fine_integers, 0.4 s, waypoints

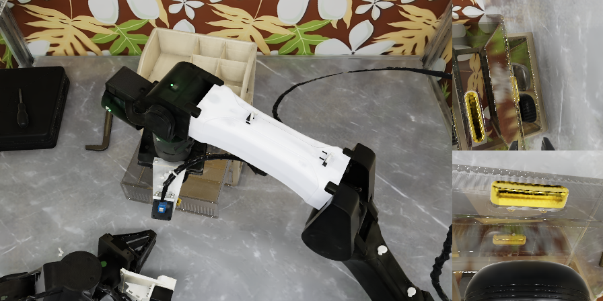R 262 96 191, 29 11 -95, 9 99 14, 60. L 149 142 111, 73 -56 -39, -31 23 -92, 16. Camera -125 4 779, 57 0 -82, 0 -100 0
26220,9645,19060,1559,28388,1829,5951,14861,14157,11084,-10129,20344,-13534,1563

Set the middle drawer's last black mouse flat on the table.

23005,1805,20295,5115,28364,1458,5434,14879,14112,11423,-10157,20205,-13570,1642
